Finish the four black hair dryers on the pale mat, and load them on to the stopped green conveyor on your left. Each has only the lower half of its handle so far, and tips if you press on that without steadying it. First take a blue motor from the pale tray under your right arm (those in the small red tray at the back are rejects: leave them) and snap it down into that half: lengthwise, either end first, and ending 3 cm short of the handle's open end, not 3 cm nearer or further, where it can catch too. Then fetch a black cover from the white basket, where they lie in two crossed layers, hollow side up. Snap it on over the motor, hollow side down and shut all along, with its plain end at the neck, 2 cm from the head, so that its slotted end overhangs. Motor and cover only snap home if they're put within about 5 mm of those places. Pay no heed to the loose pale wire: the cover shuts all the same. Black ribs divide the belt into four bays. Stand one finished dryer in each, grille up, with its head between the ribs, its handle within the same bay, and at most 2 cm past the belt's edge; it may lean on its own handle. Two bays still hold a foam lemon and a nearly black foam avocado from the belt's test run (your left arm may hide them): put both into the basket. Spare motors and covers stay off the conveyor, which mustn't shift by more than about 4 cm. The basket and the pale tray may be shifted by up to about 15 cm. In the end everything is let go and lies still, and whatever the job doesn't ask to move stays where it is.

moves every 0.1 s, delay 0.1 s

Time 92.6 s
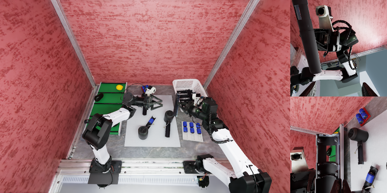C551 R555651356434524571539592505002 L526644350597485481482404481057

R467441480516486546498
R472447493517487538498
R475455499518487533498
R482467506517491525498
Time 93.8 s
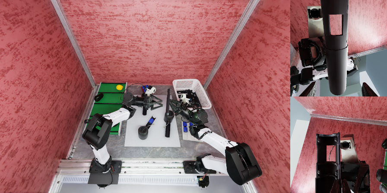C551 R541642358421475556487596524002 L526644350597485481482404481057

R501494498
R502496500
R502498500
R501499501
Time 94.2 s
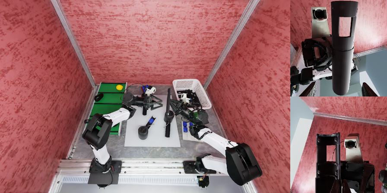C551 R541640357421473555486595527002 L526644350597485481482404481057

hold
hold
R500502501
hold
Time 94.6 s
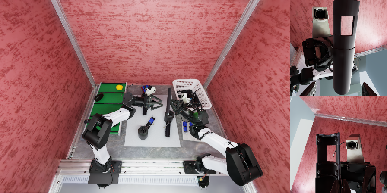C551 R541640357422472556485595527002 L526644350597485481482404481057

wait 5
L501498499501499502500
L502495498502499503500
L503493497501498504500
L503488496502498503500
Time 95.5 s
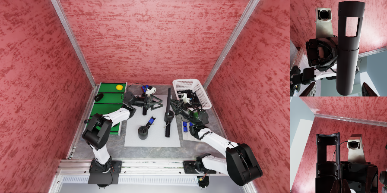C551 R541640357422472556485595527002 L526645351598488482484403481057

L504487494503498504500
L505489495502498504500
L505492495502498505500
L504493495501498505500
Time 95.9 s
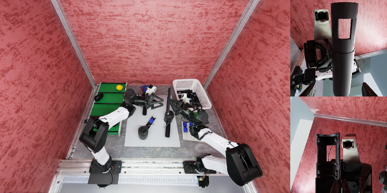C551 R541640357422472556486595527002 L527642350598492484489403479057

L505492495502497505500
L506489494502497504500
L512493494502498503500
L518497495501499502500
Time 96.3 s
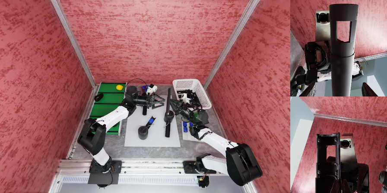C551 R541640357422472556486595527002 L529641350599496486493403478057

L520499494
L520500495500501501500
L513502498
L507503501
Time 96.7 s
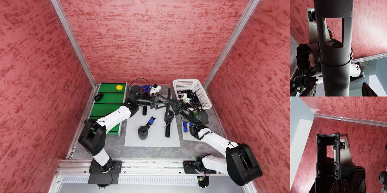C551 R541640357422472556486595527002 L535640348599497485494403476057

L503502501
L502501500
L502500500
L502500500
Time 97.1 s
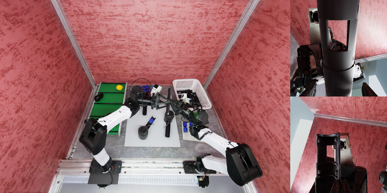C551 R541640357422473556486595527002 L535640348599498485494403477057

hold
hold
L501501499500500500460
L501500499500500500460
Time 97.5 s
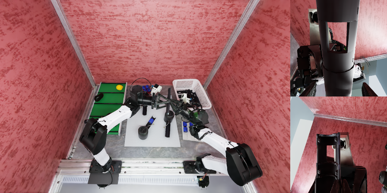C551 R541640357422473556486595527002 L535640348599498485495403477047

L500499498500500500463
L499499498500500500467
L499499498500500499467
L499499498500500499467
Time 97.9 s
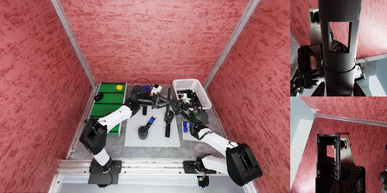C551 R541640357422472556486595527002 L536640348599498485495403477034

L499499498
L499499498
L499499498
L499499498
L499499498
L499499498
L499499499
L499498499
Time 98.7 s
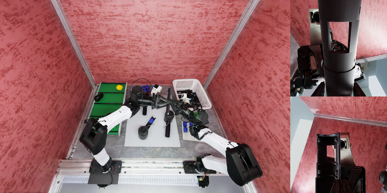C551 R541640357422473556486595527002 L535640348599497485494403477034

L499498499
L499499499
L499498499
R499500499500499500518 L499499498500501500490
R498500498499498500517 L499498497
R510501498498499500513 L489502501500499502490
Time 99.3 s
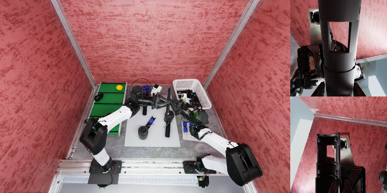C551 R541640357422473556486595527011 L535640348599497485494403478034

R522503499496501500500 L478506506500497503490
R526492495493503500500 L476519516499488510490
R524478491491504500500 L478531527499480517490
R512469481489505499500 L485550529501477528490
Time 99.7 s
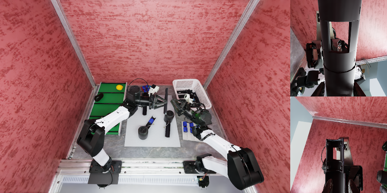C551 R548639355423475559487596524018 L530642350600502493501403477034

R505467477487507497500 L488566529502475537490
R502480478483510493500 L483580528504480546490
R501496482479513490500 L476587525505485552490
R502520490475518482500 L469589520504493556490
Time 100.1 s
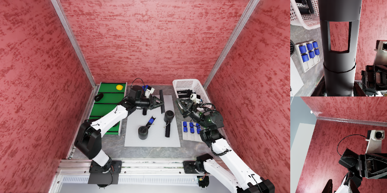C551 R547624343424480562490598520018 L526657358592536516539410478034

R502536495473520475500 L463594515502499560490
R497552501475521464540 L457588507500506560490
R495563506479521455540 L453580502499512560490
R489570512485519448540 L450568498496519558490
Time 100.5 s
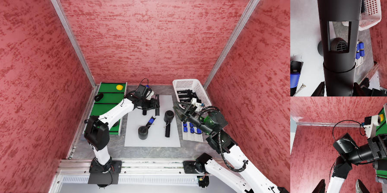C551 R541630338430512571515599499057 L519677365562576519578443474034

R489571514492517444534 L448561497493523557490
R485563513500513444524 L452555498491525552490
R482554511507509446508 L455551498490526549490
R475548508513505449500 L461545494489522539490
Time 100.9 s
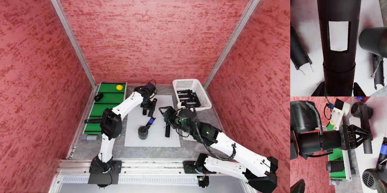C551 R528655339453553570567573489090 L512691371524597510589482458034

R470543507517502452500 L466539490488518531490
R465542504520501458500 L471526485489512521490
R462540502521500462500 L478514486492508514490
R463541498522498467500 L484507488493505509490
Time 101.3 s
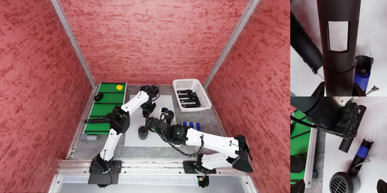C551 R513676337477562575595532502090 L507699371505600504585498447034

R462542495522497471500 L487505490494503507490
R472540493519497476500 L489505489494502506490
R479536493517498480500 L489505490494502506490
R489515499513500490500 L491505491495501505490
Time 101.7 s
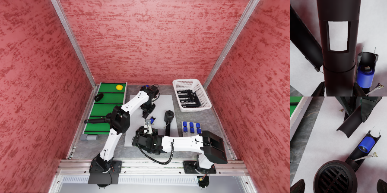C551 R503693331488558581599502513090 L506699371503600503584499445034

R494497505510502497500 L493504493495501504490
R498486508508503501500 L495504496497500503490
R499486508506504502500 L497503498
R500488507505504502500 L498502499
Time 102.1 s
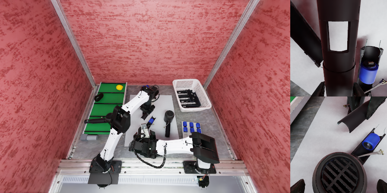C551 R501698330490554584599494515090 L505700369499600499583500444034

R499488506505504502500
R501491505504503501500
R502496504502502500500
R503500502
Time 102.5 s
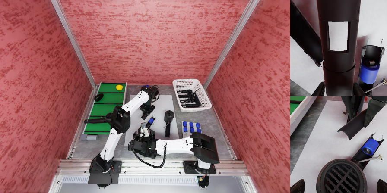C551 R500694331491550586599495513090 L504699369499600499583500444034

R502501501
R501502501
R501501501
hold
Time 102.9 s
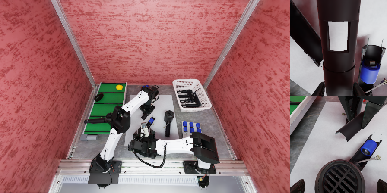C551 R500694332492550586599495513090 L504700368498600498583500444034

L501498501
L501498501
L501498501
R498510504499500501500 L509496498503498497490
R498520509498501502500 L517495495506496495490
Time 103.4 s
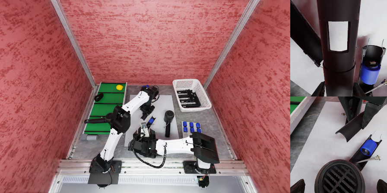C551 R500694332492550586599495513090 L504700369499600499583500445034

R498529512 L524495486506497495490
R500536513 L530491480507498494490
R501536508497499499500 L530487481508499494490
R501532506497498499500 L525487483507499495490
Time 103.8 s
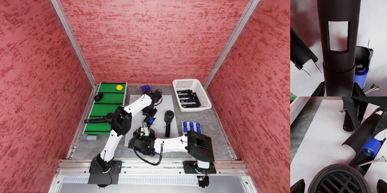C551 R501702336494550587600496509090 L511703362500600501584500445034

R499520502498497499500 L515494492505498497490
R499513500498497500500 L507500498502498499490
R499509498498497499500 L501503501
R500509498498498499500 L500505501500499501490
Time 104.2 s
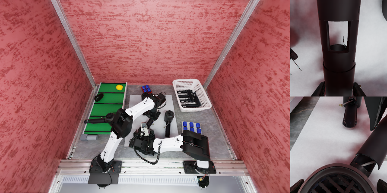C551 R500705337493550586600497509090 L515703359501600503584501446034

R501509498498498498500 L499506501
R501509498498498499500 L499506501499499501490
R501508498498498499500 L500506501
R502508498 L500506500
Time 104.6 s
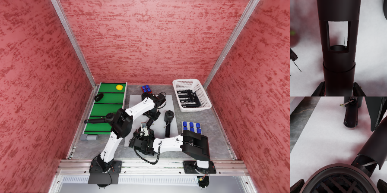C551 R500706337493550586599497510090 L515704359501600503584501446034

R502506498499499498460 L499506500
R501503499500499499460 L499505500
R500500500500500499460 L499504500
R500499499501500499460 L499503500499501501490
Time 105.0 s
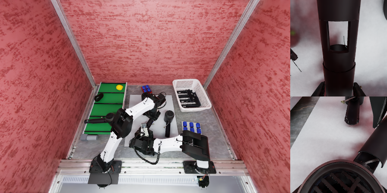C551 R500707337492551586599497511074 L515704359501600503584501446034

R500499499501500500460 L499503500
L499503500
L499503500
L499503500
L499503500
hold
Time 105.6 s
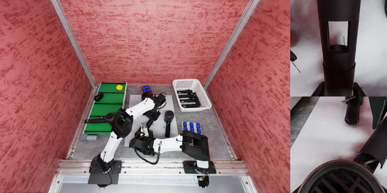C551 R500707337492551586599497511074 L515705359500600503584501446034

hold
hold
hold
hold
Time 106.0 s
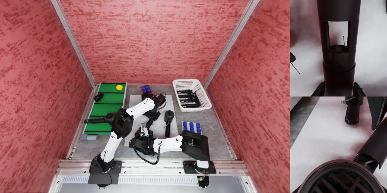C551 R500707337492551586599497511074 L515705359500600502584501445034

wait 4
L500498502502499501490
L499498503503499502490
L499499503503499502490
hold
hold
hold
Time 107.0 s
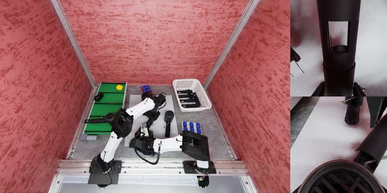C551 R500707337492551586599497511074 L514704360499600504584504445034

L501504499500499501490
L500509498499499502490
L500512498498500503490
L500514497497500503490
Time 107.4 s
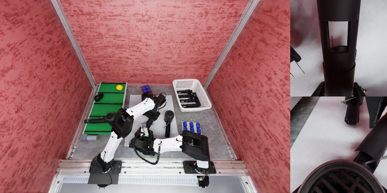C551 R500707337492551586599497511074 L514706360497600504584505446034

L500514497497500503490
L500514498498500502490
L497514499498499502490
L496513499498499503490
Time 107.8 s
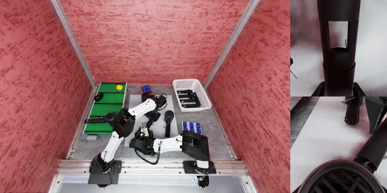C551 R500707337492551586599497511074 L515708359496600502584505445034

L496511500498500502490
L497511499
L496510499
L497510499
L497510499
L497510499
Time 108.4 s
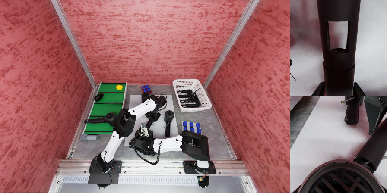C551 R500707337492551586599497511074 L515708359496600502584505446034

L497509498
L497507498
L497506498
L497505498
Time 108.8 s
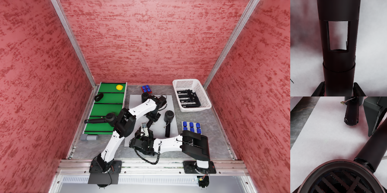C551 R500706337492550586599498510074 L515710359495600502584505445034

L497505498
L497505498
L497504498
L497504498
L497504498
L497504498
L497504498
L497504498
L497504498
L497501498500500501525
L498497499500500500525
L498497499500500500522
L501490502
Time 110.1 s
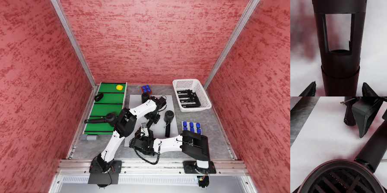C551 R500706337493550586599495511074 L514713358492600499583506445058

L503484503503499497500
L503483503503499497500
L503483503503499497500
L503483503503499497500
L503483503503499497500
L503484502503499497500
L504484503503499497500
